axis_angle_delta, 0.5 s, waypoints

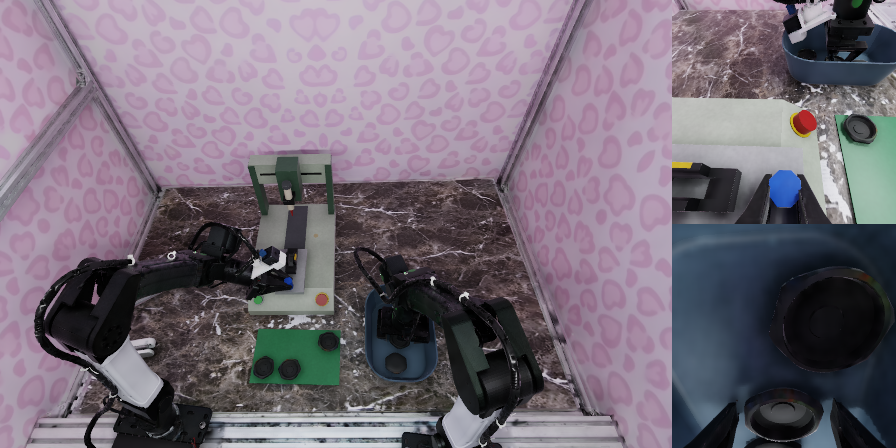R 237 -200 18, -3 -1 -100, 1 -100 1, 64. L 313 86 96, 11 -87 -48, -99 -13 0, 19. Camera -123 -116 898, 62 10 -78, 12 -99 -3

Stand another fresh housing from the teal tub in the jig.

right position: 0.1 0.1 0.0; rotation: 0.40 -0.91 -0.14 0.3; gripper: 3.8
left rotation: 0.26 -0.50 -0.82 0.1; gripper: 1.3
